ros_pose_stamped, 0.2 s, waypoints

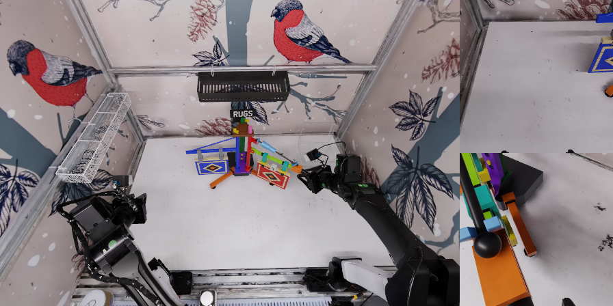R 327 -223 205, 66 47 -59, 57 -82 -2, 33. L 197 353 287, 87 -1 -49, -1 -100 0, 32. Camera -126 65 876, 65 -1 -76, -2 -100 -1
right_pose: {position: {x: 0.3267, y: -0.2229, z: 0.2048}, orientation: {x: -0.852, y: -0.264, z: -0.429, w: 0.141}}
right_gripper: {position: 0.0326}
left_pose: {position: {x: 0.1973, y: 0.3534, z: 0.2871}, orientation: {x: 0.864, y: -0.004, z: 0.503, w: 0.001}}
left_gripper: {position: 0.0316}

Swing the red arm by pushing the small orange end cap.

right_pose: {position: {x: 0.3382, y: -0.2120, z: 0.2326}, orientation: {x: -0.798, y: -0.338, z: -0.464, w: 0.185}}
right_gripper: {position: 0.0332}
left_pose: {position: {x: 0.1973, y: 0.3532, z: 0.2871}, orientation: {x: 0.864, y: -0.004, z: 0.503, w: 0.001}}
left_gripper: {position: 0.0317}
